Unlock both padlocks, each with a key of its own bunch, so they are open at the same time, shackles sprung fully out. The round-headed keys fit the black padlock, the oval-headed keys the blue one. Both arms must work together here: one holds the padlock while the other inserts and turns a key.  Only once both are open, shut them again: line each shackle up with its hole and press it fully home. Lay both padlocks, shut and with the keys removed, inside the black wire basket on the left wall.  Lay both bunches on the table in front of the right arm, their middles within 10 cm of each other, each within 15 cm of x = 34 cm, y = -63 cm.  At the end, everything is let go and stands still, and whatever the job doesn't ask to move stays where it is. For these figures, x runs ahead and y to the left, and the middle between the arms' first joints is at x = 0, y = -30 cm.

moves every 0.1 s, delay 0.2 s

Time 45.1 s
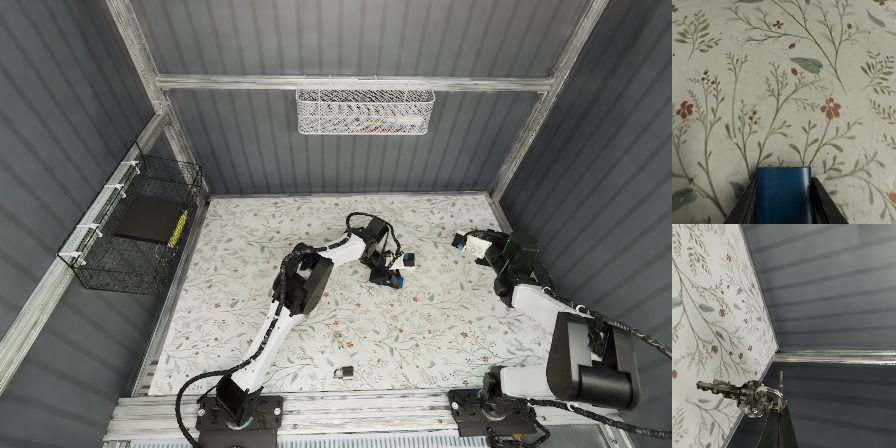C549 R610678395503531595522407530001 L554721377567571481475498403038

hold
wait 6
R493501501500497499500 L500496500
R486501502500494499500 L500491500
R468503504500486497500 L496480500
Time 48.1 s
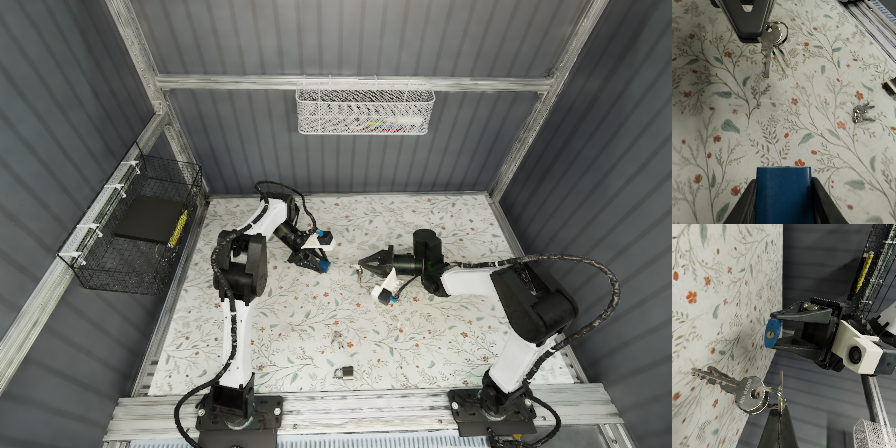C549 R518686373405523520475403496001 L496696375568566468463494407038

R494503494500497500500 L511476501502498490500
R495503495 L511476501502498490500
R495503494 L511476501502498491500
R495503494 L510479501502498491500
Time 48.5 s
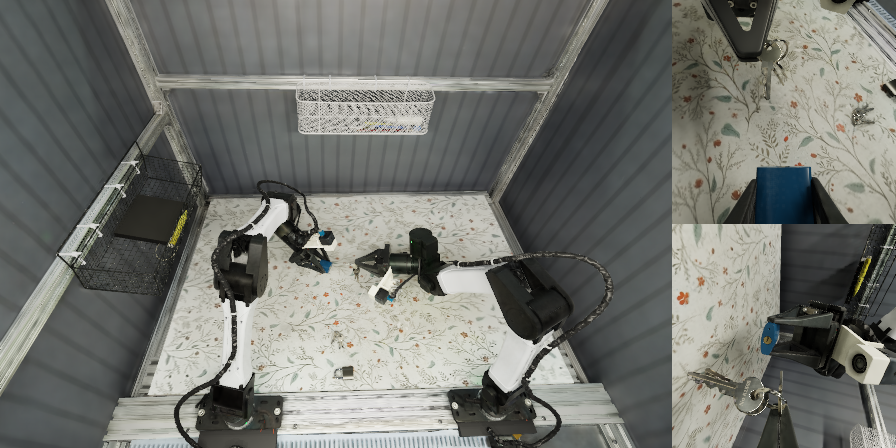C549 R517686373405523519476403495001 L496695375568565468463494407038

R495504494 L509484501501498493500
R496503495 L507490501500499495500
R498503497 L504497501499499497500
R499501498 L502500501
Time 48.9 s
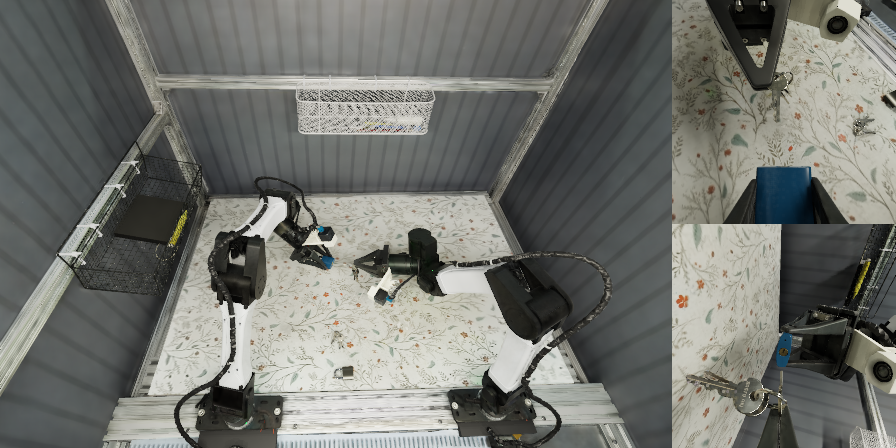C549 R516687372404523518476403495001 L499690375573562470464499407038

L500502501
L500503501
L499503501
L499503501
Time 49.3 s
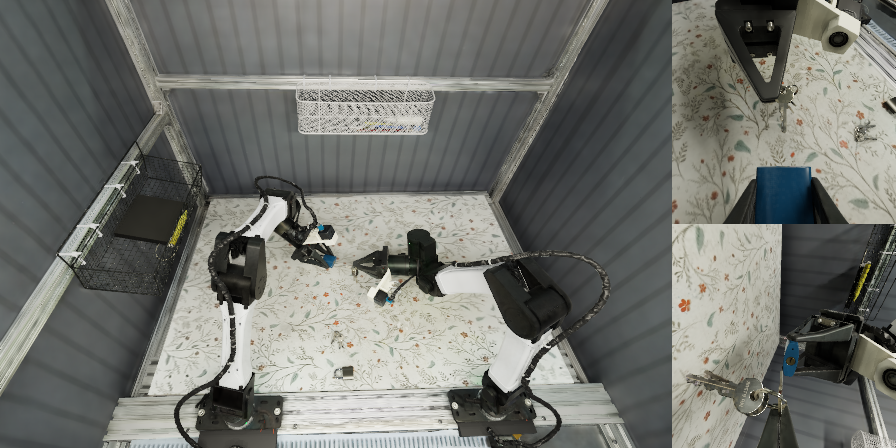C549 R515687372404523517476403495001 L499689375574560471464499407038

L499503501
L499503501
L499503501
L499503501
L499503501
L499503500
L499504500
L499503500
L500503500
L500503500
L500503500
L499503500
R499500501498500501499 L499503500
R497500501497500502500 L500503500
R493500503494500504500 L500502500
R490499504492501506500
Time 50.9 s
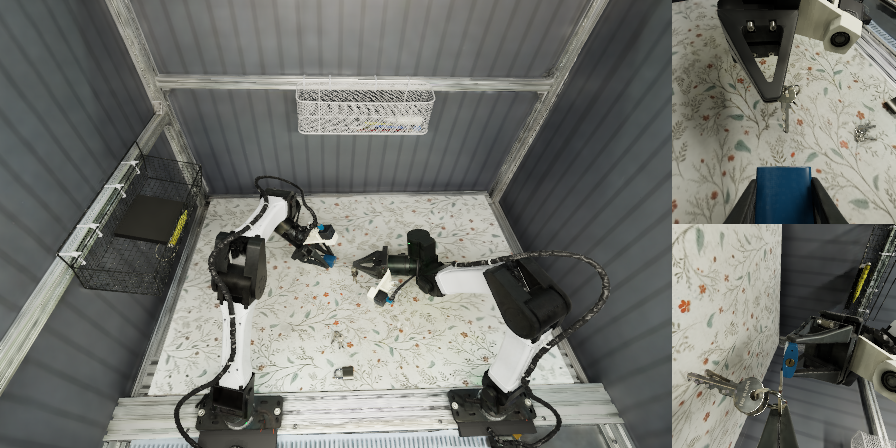C549 R515687372404523517476403495001 L499689376574560471464499407038

R488497505490501508500
R488496505489501509500
R490494505491501508500
R492492505493501507500
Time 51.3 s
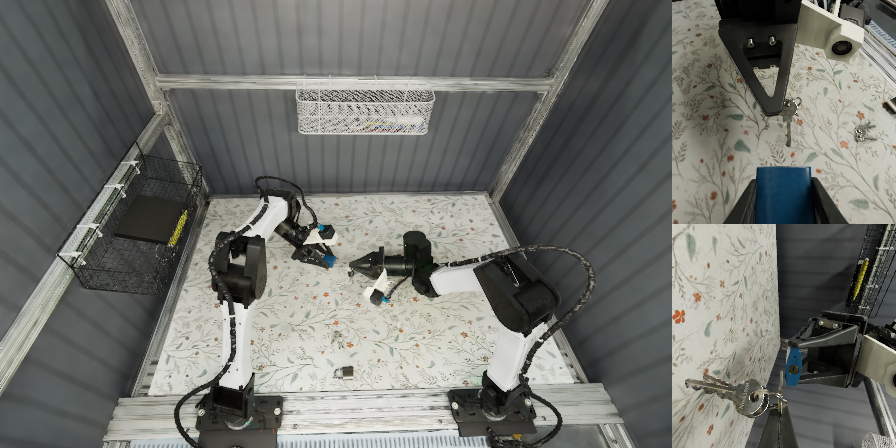C549 R512689373403519515481402503001 L499689376574560470464498407038

R496492504495501505500
R498493503497501503499
R499495502497501502500
R500497501
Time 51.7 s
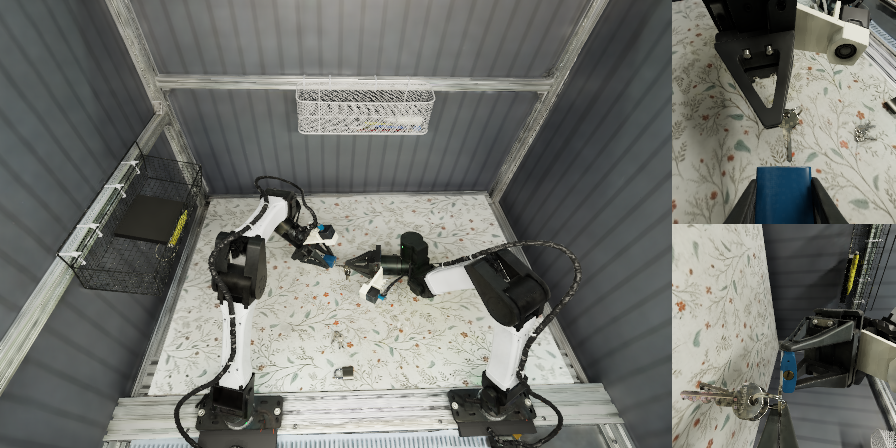C549 R510688374402515515486401507001 L499689376574560471464498407038

R500497501
R500498501
hold
hold
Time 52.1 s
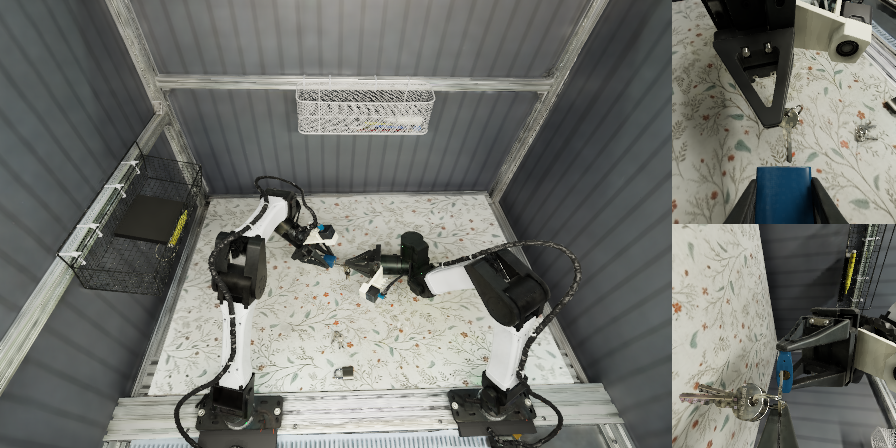C549 R510688374402515515487401509001 L499689376574560471464499407038

hold
hold
hold
R501500501
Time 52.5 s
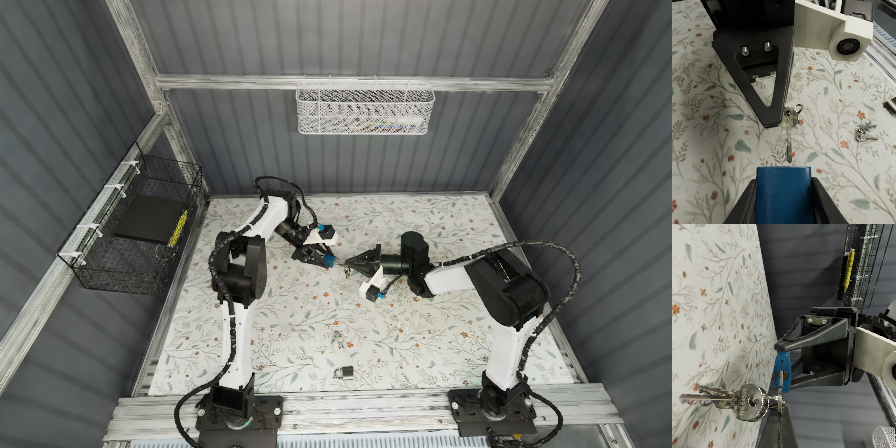C549 R510687374402514515487401510001 L499689376574560471464499407038

R502500502 L500501499
R502500502 L502501498500501500500
R501500502 L504500497
R501500502 L506500496500502500500
R502500502 L507500496
R502501501 L505500496
R501501501 L504499497
L504499497
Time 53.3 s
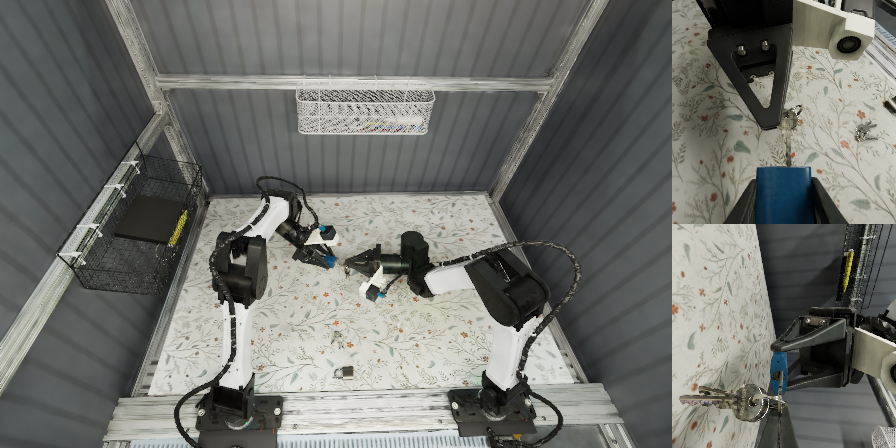C549 R510687374402514515487401510001 L500690376574561470463499407038

L504499497
L504499497
L504499497
L504499497
L504498497
L503498498
L503497498
R501500502 L503497498
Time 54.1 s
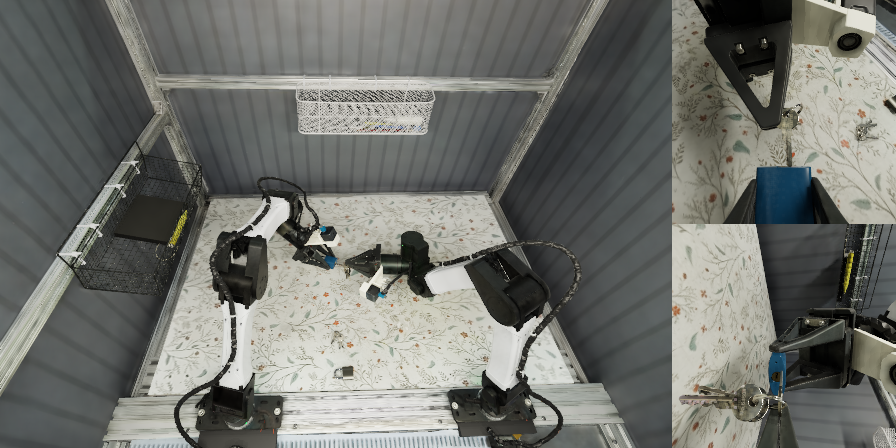C549 R510687374402514514487401510001 L500690375573561470463499407038

R501500502 L502497498
R500500502 L502497498
L502497498
R500500502 L502497498
L502497498
L502497498
L499497500
L496498502499499499500
L496497502
L493497504499498499500
L491498505499497500500
L491498505499497499500
L492497505
L492497504
L493498504
L494498503
L494498503
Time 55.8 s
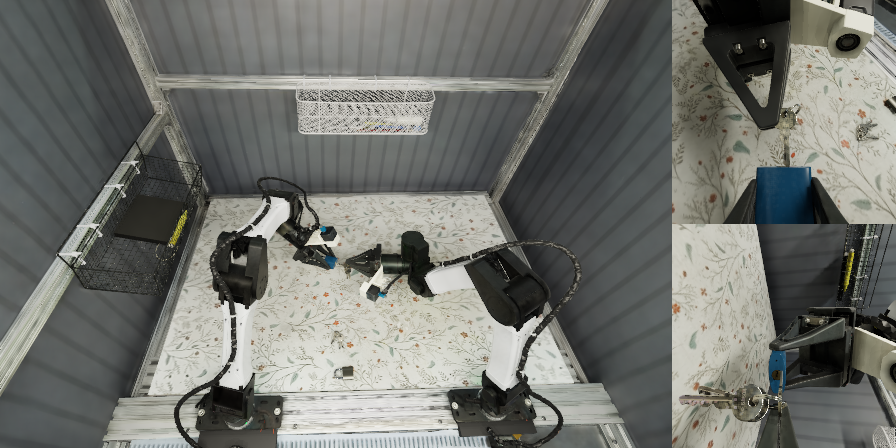C549 R510687374402514515487401510001 L500690375573561470463499407038

L495498503
L495498503
L495498503
L495498503
L495498503
L495498502
L497498502
L497499502
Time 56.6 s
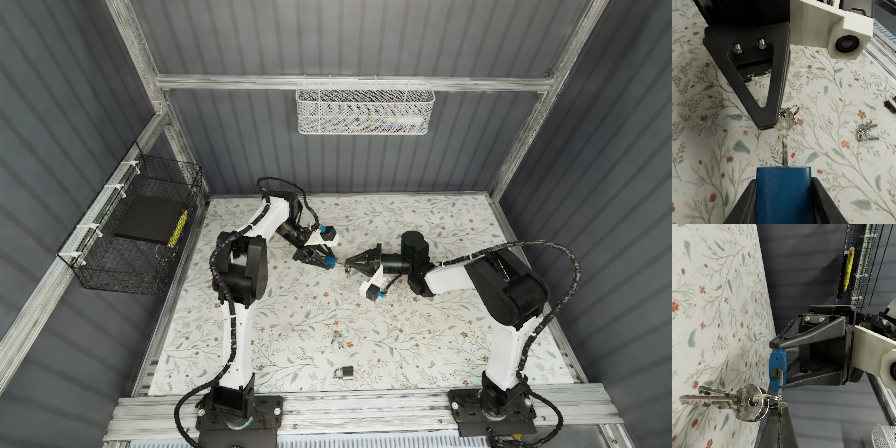C549 R510687375402514516487401510001 L500690375574560470464498407038

L497500502
L498501502
L498501502
L498501502
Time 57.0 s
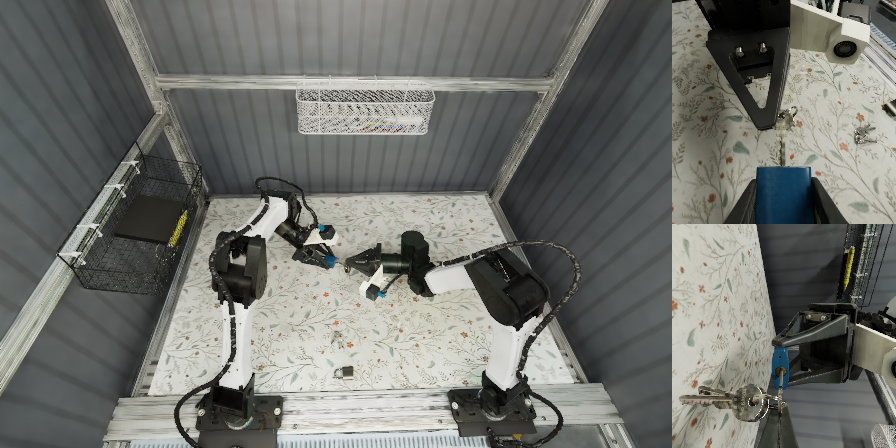C549 R510687375402514516487401510001 L499689376575559470465498406038

L498501502
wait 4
L500500501
L500500502
L500500502501501501500
L501500502
L502500501
L503501499500502501500
L504502497
L505502497500503502500
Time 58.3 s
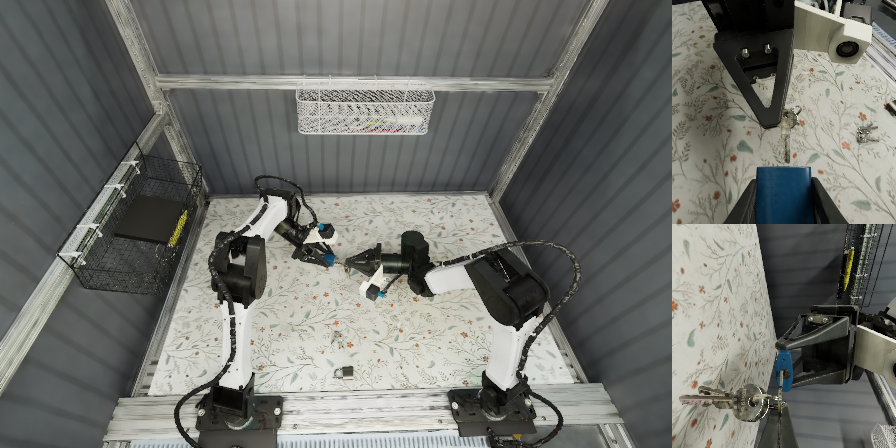C549 R510687375402514515487401510001 L500689376575560471465499406038

L504503497
L504503497
L503504497
L502505497
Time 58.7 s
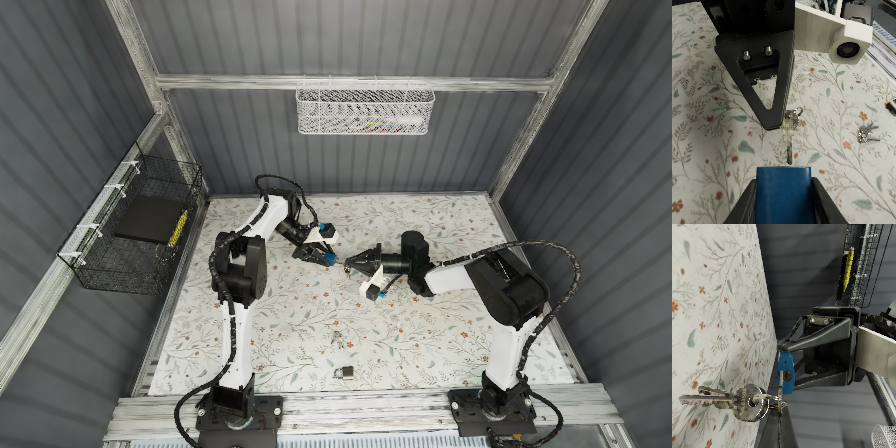C549 R510687375402514515487401510001 L500688376575560471464500407038

L502505497
L502504497
L502504497
L502503498
L501502498
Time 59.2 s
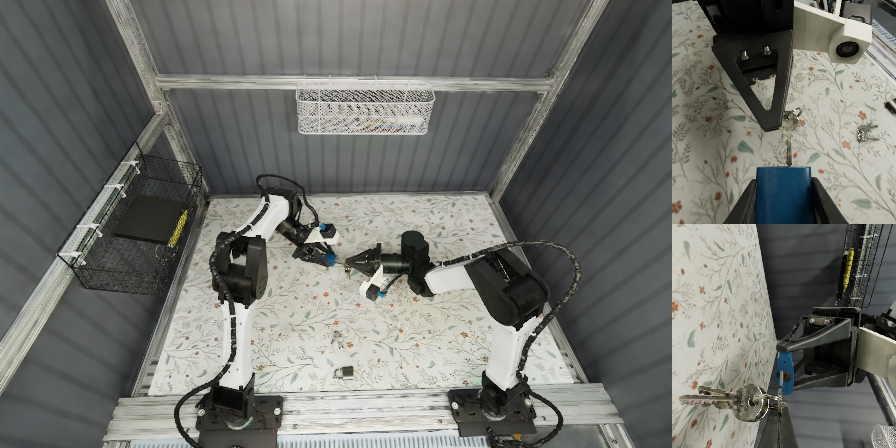C549 R510687375402514515487401510001 L500689376573561470463499407038

hold
hold
hold
R499500501
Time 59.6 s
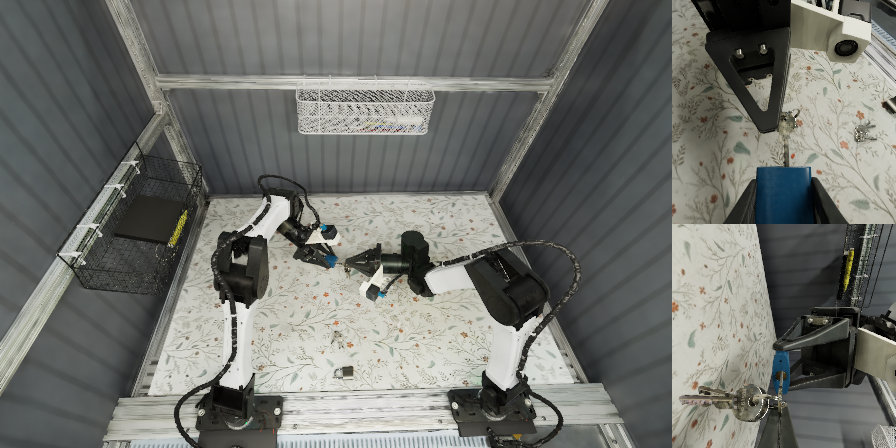C549 R510687375402514515487401510001 L500689376573561469463498407038

R497500501
R493501503500501500500
R490502504
R487501506501502500499
R485500507
R488500506 L501498501
R490499505 L501498501
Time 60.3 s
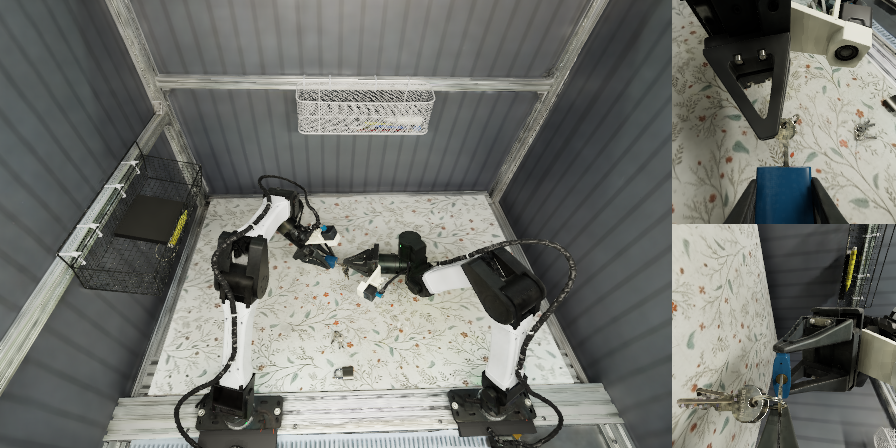C549 R508688375402515516487401509001 L500690375572562469462498407038

R493499504496503502500 L501498501
R494500504492503503500 L501498501
R495500503483505507500 L501498501
R496501502475506510500 L501498501
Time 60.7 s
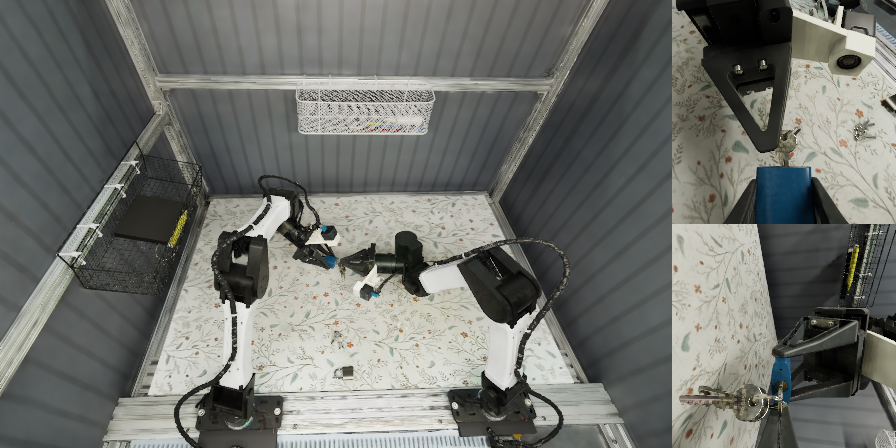C549 R506689376402514516488401511001 L500690375572562469462498407038

R497502501468507513499 L502498501
R498502500465507514499 L502498500
R498502500463507515500 L502498500
R499502499462507516499 L502498500
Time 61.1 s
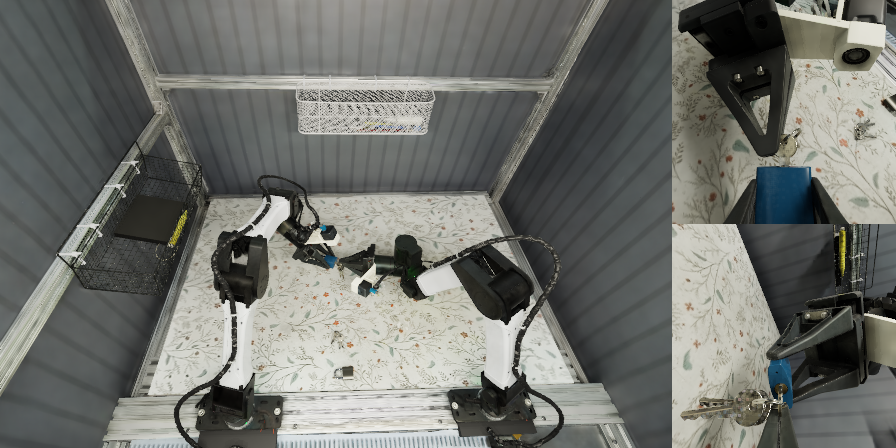C549 R505689376402508518498406535001 L500690376572562469463498407038

R498502499461507516499 L502498500
R499501498461507516500 L502498500
R499501498466506514500 L501498500
R499501499471506512500 L501498500
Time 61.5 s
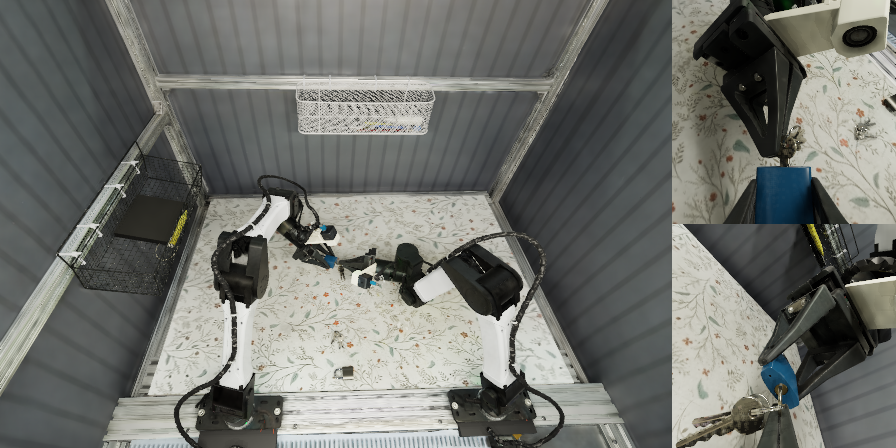C549 R505690376403501522514425564001 L500690376573562469463498407038

R499500499480504508500
R499500500488503505500
R499500500496501502500
R499500500502500499500
